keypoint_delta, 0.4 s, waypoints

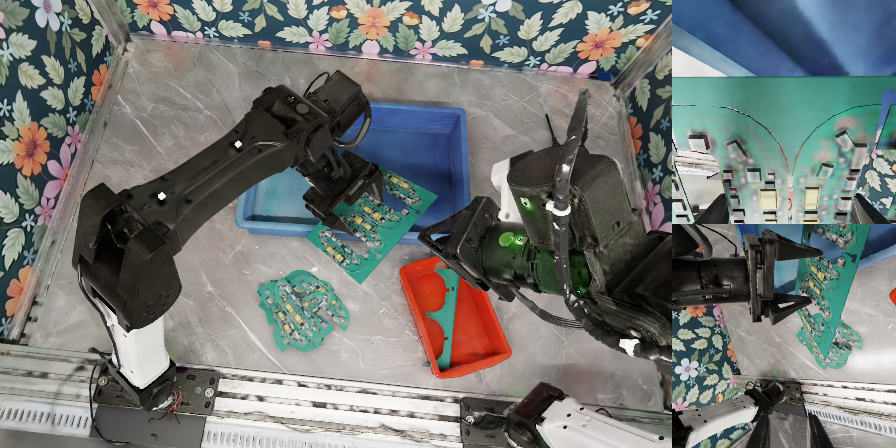R 122 481 180, -52 75 40, 69 65 -33, 18. L 53 663 296, 50 84 -22, 67 -21 71, 68. Camera 824, 2 92 38, 100 -2 0

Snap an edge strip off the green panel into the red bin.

R500500500497497502503503499 L504483480519478490544468479
